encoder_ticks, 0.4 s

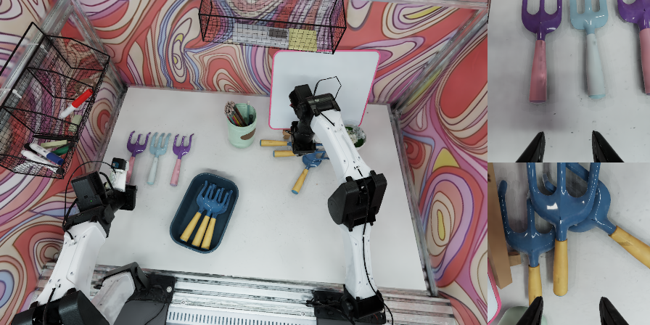R joints 20 142 140 -84 2 103, 464 -144 102, 8 -3 -100, -99 -11 -8, 48. L joints 25 64 29 -17 12 24, 274 390 87, 62 6 -78, -1 -100 -9, 43. Camera 35 18 857, 42 2 -90, 9 -100 2
2272,3660,3638,1088,2074,3217,48,2328,2778,2376,1854,2185,2323,43

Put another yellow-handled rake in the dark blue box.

2281,3758,3675,1152,2077,3256,48,2328,2778,2376,1855,2185,2324,43
